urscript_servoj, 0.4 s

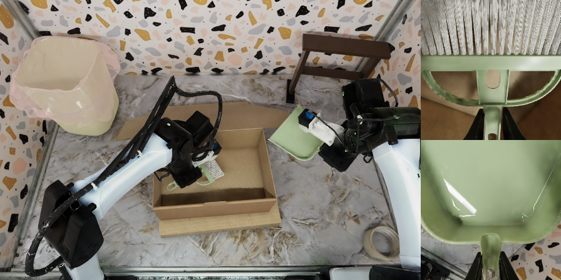R joints 3 87 95 -85 0 -45, 296 -294 239, 26 0 -97, 72 -67 19, 18. L joints -40 110 94 -73 0 18, 283 72 117, 2 -2 -100, -84 -54 -1, 18. Camera -4 -1 850, 48 0 -87, 0 -100 0
servoj([0.0521, 1.5200, 1.6618, -1.4769, 0.0064, -0.7877]) # right
rq_move(205) # right
servoj([-0.6999, 1.9166, 1.6481, -1.2813, -0.0053, 0.3077]) # left
rq_move(207) # left

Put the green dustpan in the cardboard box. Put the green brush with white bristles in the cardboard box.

rq_move(255) # right
servoj([-0.6996, 1.9407, 1.5039, -1.1616, -0.0114, 0.3167]) # left
rq_move(255) # left
